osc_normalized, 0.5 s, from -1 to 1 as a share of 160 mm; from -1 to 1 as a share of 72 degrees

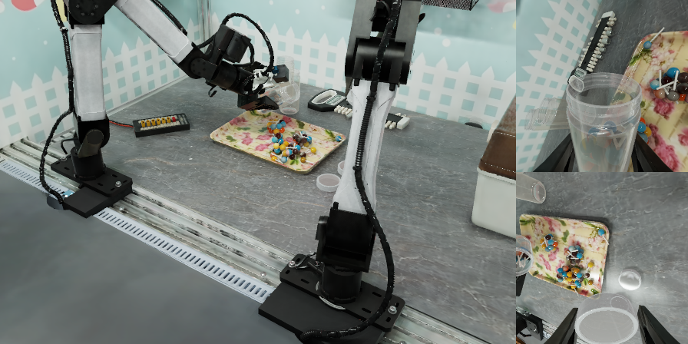R 405 -140 169, 10 35 -93, 10 -93 -34, 55. L 405 86 113, 77 -36 -53, -64 -39 -66, 52. Camera -550 -517 629, 69 47 -55, 56 -83 0

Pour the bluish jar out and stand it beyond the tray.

[0.037, -0.277, -0.601, -0.186, 0.048, -0.044, 0.14, -0.023, 0.554, -0.170, 0.265, 0.011, -0.016, 0.14]
